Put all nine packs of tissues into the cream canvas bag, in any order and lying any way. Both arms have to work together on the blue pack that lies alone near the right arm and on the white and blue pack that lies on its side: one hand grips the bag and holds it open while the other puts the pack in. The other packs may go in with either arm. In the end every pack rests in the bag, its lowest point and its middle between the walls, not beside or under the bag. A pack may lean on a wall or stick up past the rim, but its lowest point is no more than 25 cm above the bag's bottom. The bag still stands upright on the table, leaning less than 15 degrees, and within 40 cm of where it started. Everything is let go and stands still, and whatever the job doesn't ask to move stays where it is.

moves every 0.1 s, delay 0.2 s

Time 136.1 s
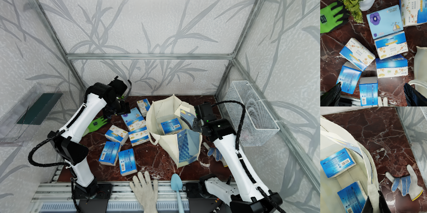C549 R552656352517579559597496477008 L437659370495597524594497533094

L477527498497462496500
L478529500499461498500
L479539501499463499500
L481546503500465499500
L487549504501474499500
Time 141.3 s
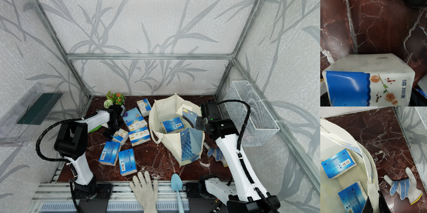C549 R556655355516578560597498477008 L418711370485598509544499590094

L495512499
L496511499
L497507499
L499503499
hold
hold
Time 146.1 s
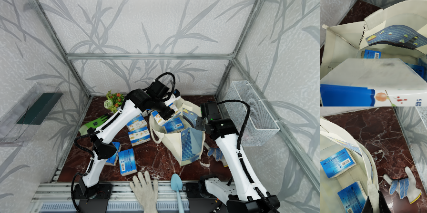C549 R557656354516579559597497477008 L512651372552578535549507413077

L522529523506508499500
L515525526505506498500
L511525529505503497500
L510528526504502496500
L511531522503502496500
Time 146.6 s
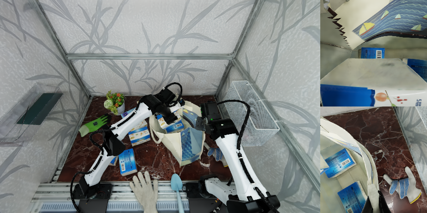C549 R557656354516579559597497477008 L517672378546584530539511409077

L515527515504502495500
L519519512505502492500
L519513510505502492500
L517506508505501492500
L514497507505501493500
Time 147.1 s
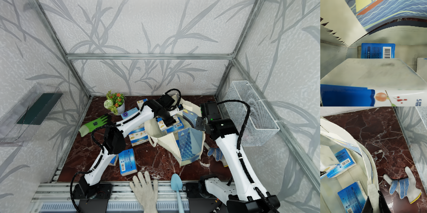C549 R556656354516579559597497477008 L517689383543586528538511408077

L513495506504501493500
L512490505504501494500
L512489504504501494500
L511490504504501494500
L511490504504501494500
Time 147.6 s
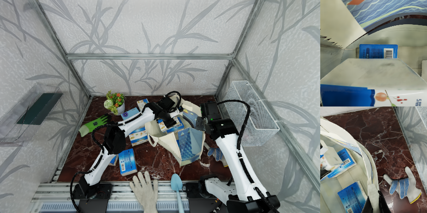C549 R556656354516579560597497477008 L518692384545585529538511408077

L511490504504501494500
L510488503503501494500
L509488503503501495500
L508489502502501495500
L507491501502501496500
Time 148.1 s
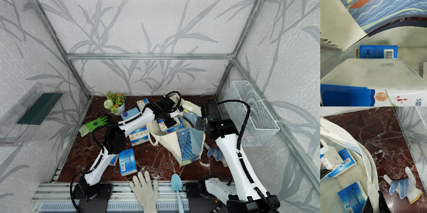C549 R556656354516579560597497477008 L519692385546583530539512408077

L506492500501500497500
L504493499
L502494499
L501494500
L501494500
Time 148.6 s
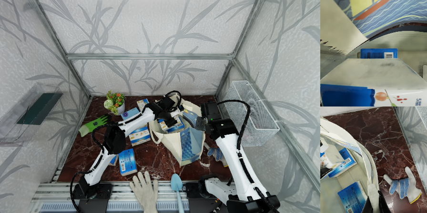C549 R556656354516579560597497477008 L520691385548582531538512409077

L501495500
L501495500
L500495501
L500495501
L500496500
L500497500
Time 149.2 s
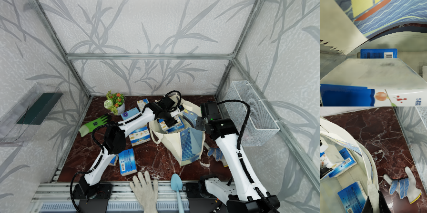C549 R556656354516579560597497477008 L520691385548582531539512409077

L500498500
L499498500
L500498500
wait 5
L499500499500500500519
L499500499500500500519
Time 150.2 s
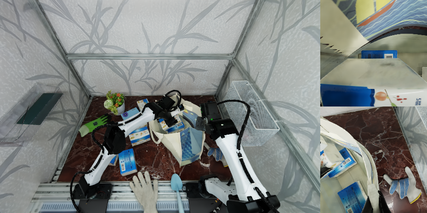C549 R556656354516579560597497477008 L520690386549581532539512409077

L499500499500500500512
L499502499
L497501498
L496499497
L493488495
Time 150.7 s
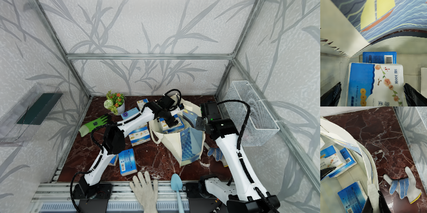C549 R556656354516579560597497477008 L521688386550580533539513409094

L489477493
L488468488500503503500
L489461485502505503500
L489458478506509506500
L489460474508513508500
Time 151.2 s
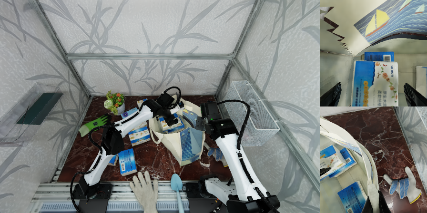C549 R556656354516579560597497477008 L519678384551579534539514409094

L483458469509515509500
L477456468509515509500
L459455471503510506500
L447456473498506502500
L434468476490500499500
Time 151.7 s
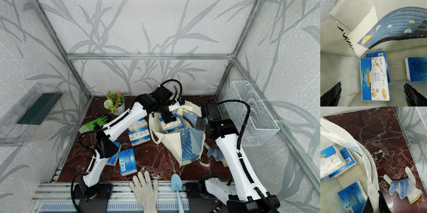C549 R556656354516579560597497477008 L515658375554577535525525406094

L425482479484495498500
L423504482479492499500
L426519482476490500500
L433542483477492504500
L439557485479495507500
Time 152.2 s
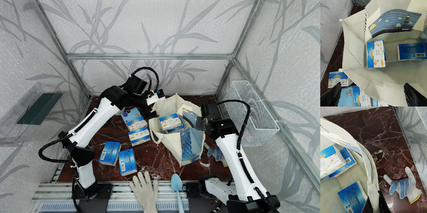C549 R556656354516579560597497477008 L488640367558575533531517406094

L450571487483499510500
L457577492487503511500
L471578496492505510500
L481575501496506508500
L493564505500506505500
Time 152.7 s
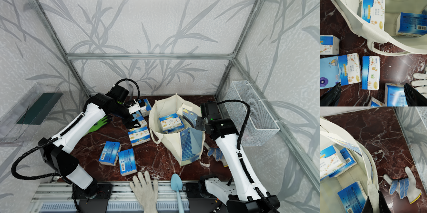C549 R556656354516579560597497477008 L462665362546587518539498408094

L500553508502505503500
L503538511503503501500
L504530510
L502523507
L500520503498501503500
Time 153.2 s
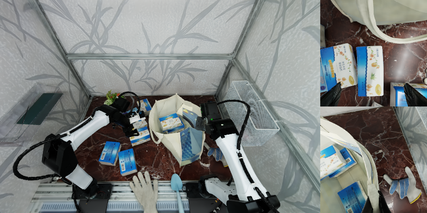C549 R556656354516579560597497477008 L461681362545588517535500406094

L499520500497501503500
L498521498496501504500
L497521497495501504500
L496521496495501504500
L496519496495501504500
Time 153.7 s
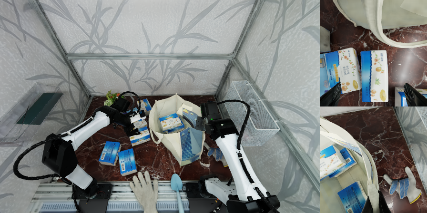C549 R556656354516579560597497477008 L462682364546587519535502406094

L497514497496501503500
L499506498
hold
hold
hold
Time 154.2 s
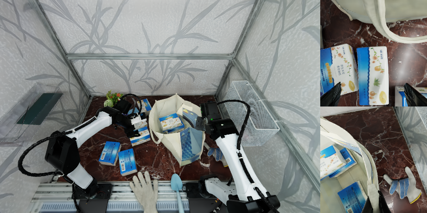C549 R556656354516579560597497477008 L461687363544589515534500406094

hold
hold
hold
hold
hold
hold
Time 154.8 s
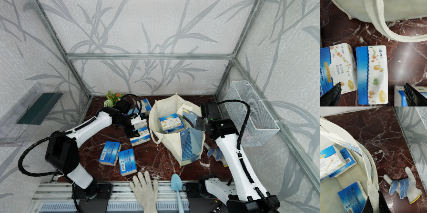C549 R556656354516579560597497477008 L461687363543589515534499406094

L501503502501499497494
L502509502502499495494
L505520503504499491489
L508525506506498486489
L511521511507498486489
L514512516509498487491
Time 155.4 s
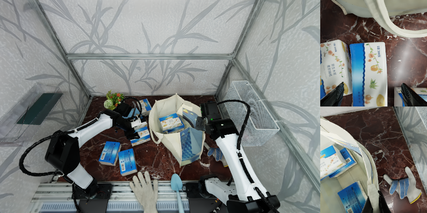C549 R556656354516579560597497477008 L460696360545589512534496406081

L517507519509499489494
L515512513505499492500
L512511510503499495500
L511510507502499496500
L510508506502499496500
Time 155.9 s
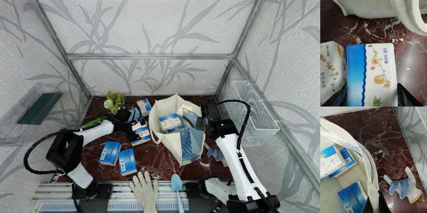C549 R556656354516579560597497477008 L463702363551584518535499406072

L509509505501500496500
L508511503501500497500
L507508503
L507507502501500497500
L508507503
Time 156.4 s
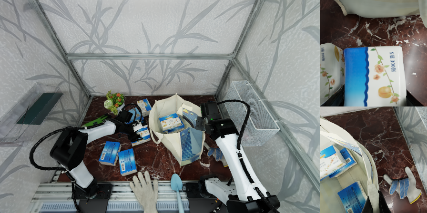C549 R556656354516579560597497477008 L464706365552583519535500407072

L507508503
L506507502
L505504501
L505502501
L505501501
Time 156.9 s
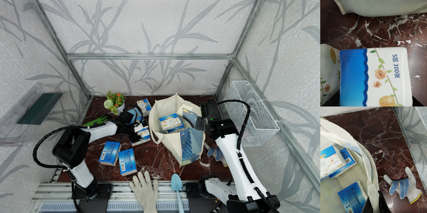C549 R556656354516579560597497477008 L465709365552583520535500406072

L505501501
L504502500
L504502500
L502501500
L502500500
